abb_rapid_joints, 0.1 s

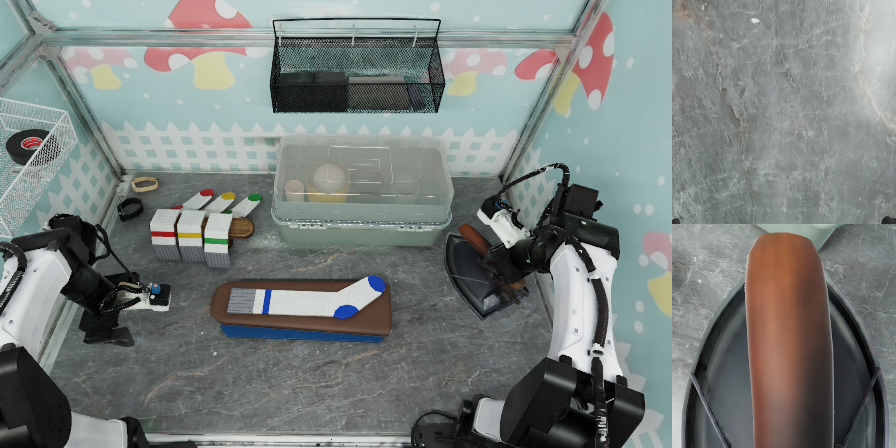R joints -27 75 72 -65 -22 -50, 283 -378 215, 47 17 -86, 43 -90 6, 28. L joints 12 83 67 -76 9 102, 234 329 137, -1 -17 -98, -100 -2 1, 84. Camera -114 -30 871, 61 -6 -79, -7 -100 2
T_ROB_R: MoveAbsJ [-27.0,75.0,71.5,-65.2,-22.2,-50.0], vmax, fine, tool0;
T_ROB_R: g_MoveTo 28.1;
T_ROB_L: MoveAbsJ [12.4,83.4,67.1,-75.9,9.3,102.3], vmax, fine, tool0;
T_ROB_L: g_MoveTo 84.0;

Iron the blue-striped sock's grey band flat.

T_ROB_R: MoveAbsJ [-30.8,85.2,74.3,-59.9,-20.6,-42.5], vmax, fine, tool0;
T_ROB_R: g_MoveTo 0.0;
T_ROB_L: g_MoveTo 83.8;
